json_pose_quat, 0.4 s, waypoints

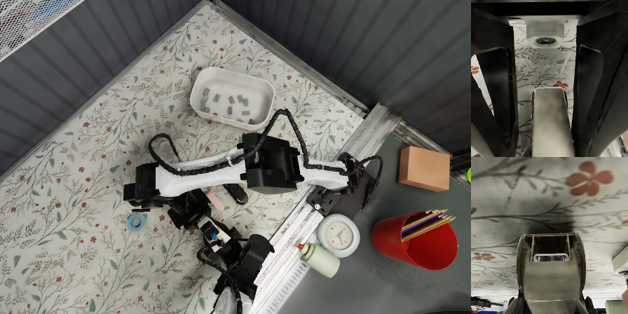R 218 31 40, -53 7 -85, -14 -99 0, 30. L 209 29 12, 90 -13 -41, -15 -99 -1, 27. Camera 139 -8 760, 18 -21 -96, -76 -65 0
{"right": {"position": [0.218, 0.031, 0.040], "rotation": [0.017, -0.958, 0.067, 0.277], "gripper": 0.030}, "left": {"position": [0.209, 0.029, 0.012], "rotation": [0.037, 0.838, -0.065, 0.541], "gripper": 0.027}}

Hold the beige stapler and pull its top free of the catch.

{"right": {"position": [0.220, 0.031, 0.043], "rotation": [0.018, -0.959, 0.067, 0.274], "gripper": 0.022}, "left": {"position": [0.206, 0.033, 0.001], "rotation": [0.027, 0.847, -0.082, 0.525], "gripper": 0.020}}
